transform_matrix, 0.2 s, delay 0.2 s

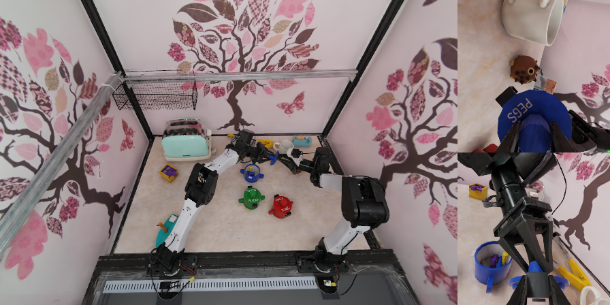R 420 -193 170, 54 83 -16, 82 -47 33, 22. L 462 -150 133, 8 -91 -42, 23 -39 89, 28. Camera -139 68 879, 65 0 -76, -2 -100 -1
right matrix: -0.196 0.818 0.541 0.420 0.309 -0.472 0.826 -0.193 0.931 0.329 -0.160 0.170; gripper: 0.022
left matrix: 0.971 0.227 0.081 0.462 0.167 -0.389 -0.906 -0.150 -0.174 0.893 -0.415 0.133; gripper: 0.028

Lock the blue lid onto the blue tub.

right matrix: -0.196 0.819 0.540 0.420 0.308 -0.471 0.826 -0.193 0.931 0.328 -0.160 0.170; gripper: 0.041
left matrix: 0.971 0.224 0.083 0.461 0.167 -0.390 -0.906 -0.150 -0.170 0.893 -0.416 0.135; gripper: 0.000
